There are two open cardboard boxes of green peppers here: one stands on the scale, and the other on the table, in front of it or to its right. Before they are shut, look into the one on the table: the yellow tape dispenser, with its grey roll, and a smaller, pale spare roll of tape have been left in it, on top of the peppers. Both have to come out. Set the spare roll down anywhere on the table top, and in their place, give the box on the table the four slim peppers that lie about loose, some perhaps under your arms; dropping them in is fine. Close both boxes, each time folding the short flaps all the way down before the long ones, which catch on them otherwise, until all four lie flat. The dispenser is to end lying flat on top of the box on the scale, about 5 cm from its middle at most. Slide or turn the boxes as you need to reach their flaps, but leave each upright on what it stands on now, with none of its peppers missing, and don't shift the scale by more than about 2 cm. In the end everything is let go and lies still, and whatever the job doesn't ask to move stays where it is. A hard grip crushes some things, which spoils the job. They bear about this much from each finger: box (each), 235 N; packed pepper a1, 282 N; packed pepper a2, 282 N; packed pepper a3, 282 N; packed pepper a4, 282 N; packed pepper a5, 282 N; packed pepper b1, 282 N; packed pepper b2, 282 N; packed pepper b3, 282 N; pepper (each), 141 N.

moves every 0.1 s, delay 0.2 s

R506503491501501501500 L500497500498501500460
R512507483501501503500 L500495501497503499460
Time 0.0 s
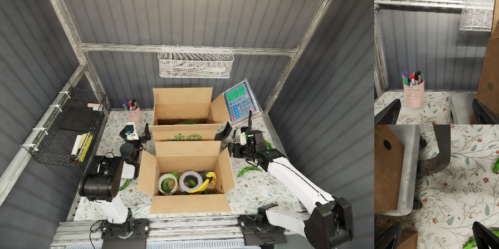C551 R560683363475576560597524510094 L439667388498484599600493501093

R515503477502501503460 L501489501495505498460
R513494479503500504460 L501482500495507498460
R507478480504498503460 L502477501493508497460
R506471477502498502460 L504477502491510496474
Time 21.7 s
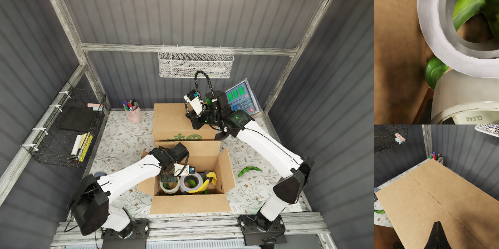C551 R498636374432552552562503578000 L483694331503597523505523403011

L499478497
L496491495
L497494495
L499493498
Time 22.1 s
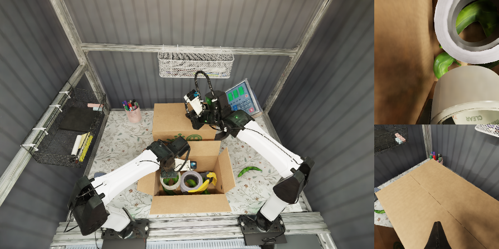C551 R498636374432552552562503578000 L484685331503597523506523403011

L500493499
L500492500
L500493501
L500495501
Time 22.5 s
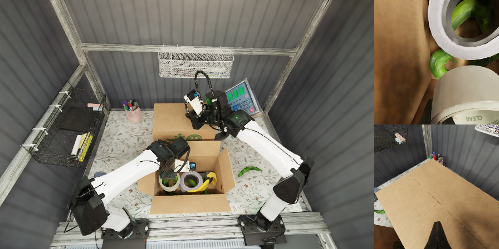C551 R498636374432552552562503578000 L483685330502598522506521402011

L499497501
L499497501
L499498502
L500499502
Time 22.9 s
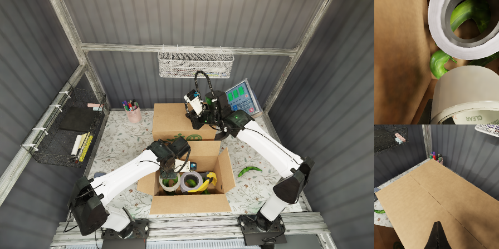C551 R498636374432552552562503578000 L484684330502598522505522403011

L500500501
hold
R511495501500501500540 L505493500501497498490
R521491502500502500540 L509485498501494495490
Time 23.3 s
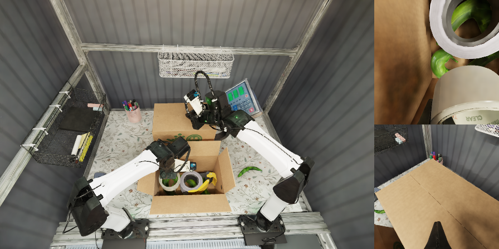C551 R498636374432552552562503578000 L483684330502597523505523403011

R533485503499503500540 L512474498502489492490
R540480500499503499515 L512468497502486490490
R541478497499502499509 L504462497501483490490
R539477495499501499500 L497459497501481489490
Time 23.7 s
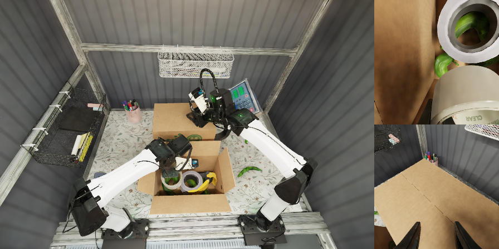C551 R505634377435552555566504575049 L487678330506596526512525404011

R527480493 L493471497499485492490
R523481492499499500500 L487473498499486493490
R523483492 L482473500498485494490
R524483493499499500500 L481472503499485493490
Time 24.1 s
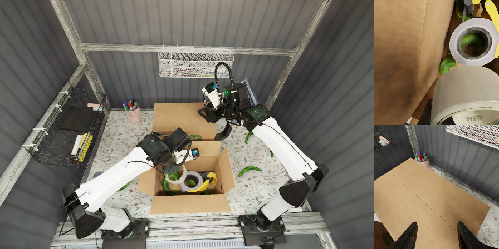C551 R517629378438553558570504571053 L488665331513594532529527408011

R527481494 L479468504500485491490
R526480492500499501500 L476469503499485491490
R525480492500499501500 L476470504499486491490
R527481491500499500500 L475472506499486491490
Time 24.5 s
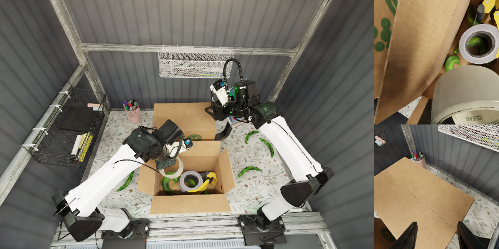C551 R525627379440554558572504570053 L482654333514592536545526415011

R527481492500499500500 L474474507499486492490
R525483491500499500500 L476478507499488492490
R528482491500500500500 L476480510499488492490
R532482490500500500500 L476483513499488492490
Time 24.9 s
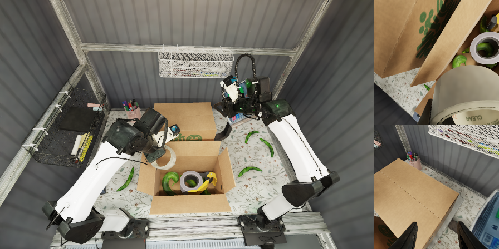C551 R534622380442554561574504567053 L473643336516590541561524424011

R537480491500500501500 L474485517499487492490
R539480491500501501500 L474489521499488493490
R537482489499500500500 L474496524497489493490
R535485489499499500500 L474500526497490494490
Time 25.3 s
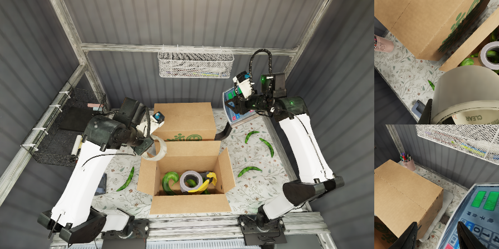C551 R546618381446554564578504563053 L462635340515587547575521437011

R534489491498499500500 L474503526497491494490
R534497494496499500500 L474505527497491494490
R534502496495499500500 L473509527496491494490
R534504497494499500500 L473512527496491494490
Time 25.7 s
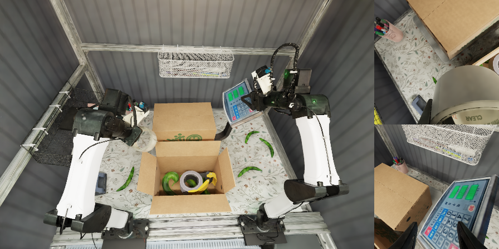C551 R561610380450552569581502558053 L451633347511587548585517451011

R534507497494499500500 L475520527494491495490
R534508497495499501500 L477524526493491495490
R533514497494499501500 L480530527493491495490
R532517498494499500500 L480535527492491496490
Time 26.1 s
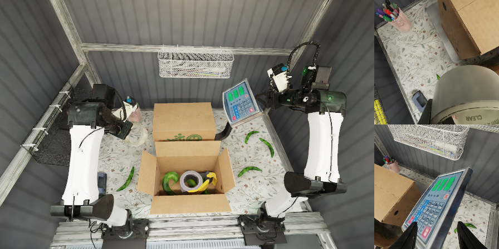C551 R575609381455554571585502553053 L440636353507589545592511463011

R529522501493498500500 L483541526492490496490
R527526502493498499500 L484544525491489496490
R524531503492497499500 L484546524492489497490
R522535504492497499500 L483546524492488498490
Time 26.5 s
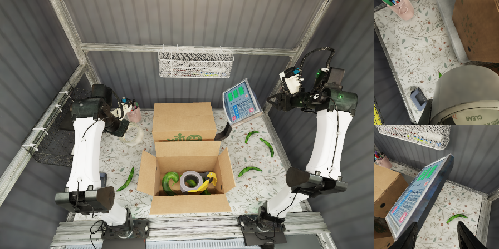C551 R589614381459558571587503548053 L434645358504593537596507472011

R521541505490497499500 L483547523492488498490
R520544506490497499500 L484548522492488499490
R519544507491497498500 L484549520492488499490
R519544508492498498500 L485550518491488499490
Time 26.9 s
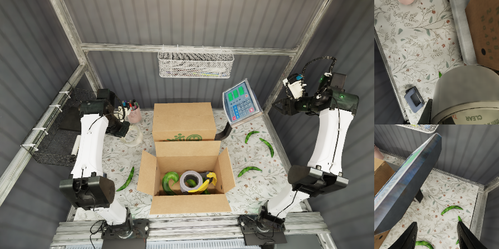C551 R597623382462564567588503547053 L430657363502596529598503482011

R519543509492498497500 L484550517491488499490
R520543510493499496500 L485552516491488499490
R521544510493499495500 L485553514491488500490
R520546508492499495500 L486553513491488500490
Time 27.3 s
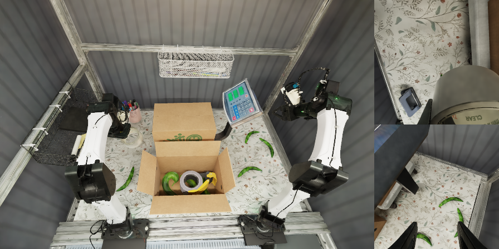C551 R603636384463571561588506547053 L426669367500598521600502492011

R520546509492500495500 L486553512491488500490
R520547508492500496500 L486554511491488500490
R519548508492500496500 L486554509491488500490
R520547507492500496500 L486555508491488499490
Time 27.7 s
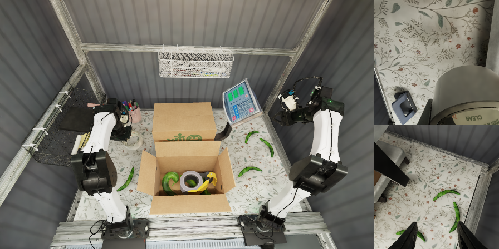C551 R609649386467577555589505546053 L423682371498599513600501502011

R519547507493500496500 L486555506490488499490
R518548507493500496500 L487556505490488499490
R518549506492500496500 L488554503490489500490
R518548506492499496500 L489551501491490500490
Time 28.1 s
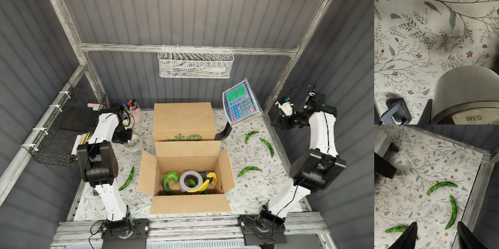C551 R614662387471582550589504544053 L420695375497600506599502513011

R518549505492500496500 L491545498493493500490
R517550504492500496500 L493541496494495499490
R516550503492500496500 L495539494495497499490
R517549503492500496500 L496539494496498499490
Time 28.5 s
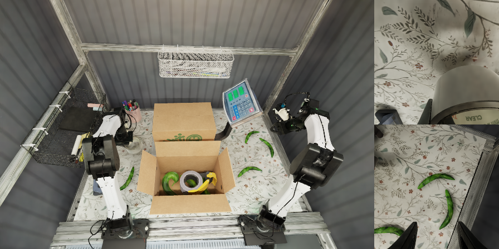C551 R619675389476586544590503544053 L418707378497600501598503520011

R516547502492500497500 L497533492496498499490
R514543501493500497500 L497526492496498499490
R511537500494500498500 L497519493496498499490
R506527498495499499500 L497517492495498499490
